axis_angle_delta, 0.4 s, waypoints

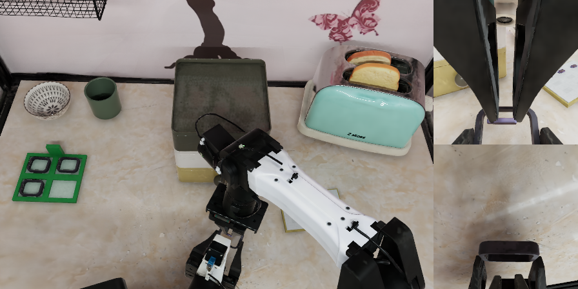R 286 -39 111, -15 11 -98, -41 -91 -4, 13. L 271 -33 81, 90 -41 -14, -41 -91 -2, 49. Camera 5 0 867, 54 -1 -84, 1 -100 2

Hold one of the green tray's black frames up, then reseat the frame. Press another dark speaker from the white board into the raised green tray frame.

right position: -0.7 0.0 -0.8; rotation: -0.61 0.78 0.16 0.4; gripper: 0.0
left position: 0.0 0.0 0.0; gripper: 3.4
